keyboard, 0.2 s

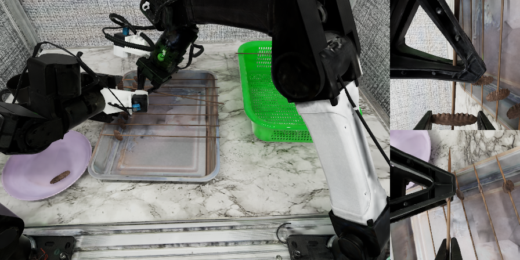R -134 373 452, -59 80 -13, 29 36 89, 1. L -192 366 463, 28 37 88, -6 93 -37, 45. Camera 500, -2 75 66, 100 2 0

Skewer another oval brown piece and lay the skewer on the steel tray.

R> x1 L> d4 r1 s2 x1
